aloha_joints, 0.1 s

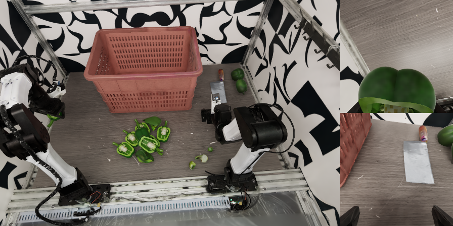R joints 6 93 16 48 9 -4, 360 -296 57, 88 -7 -46, -1 -99 13, 94. L joints 24 102 94 -78 -2 41, 309 434 170, 2 2 -100, -31 -95 -2, 65. Camera -186 -45 841, 57 -3 -82, -7 -100 -2
[0.420, 1.787, 1.641, -1.363, -0.028, 0.715, 0.70, 0.101, 1.616, 0.280, 0.843, 0.155, -0.064, 1.00]

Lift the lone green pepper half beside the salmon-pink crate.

[0.401, 1.656, 1.577, -1.402, 0.094, 0.509, 0.66, 0.051, 1.410, 0.220, 0.676, 0.043, -0.064, 0.58]
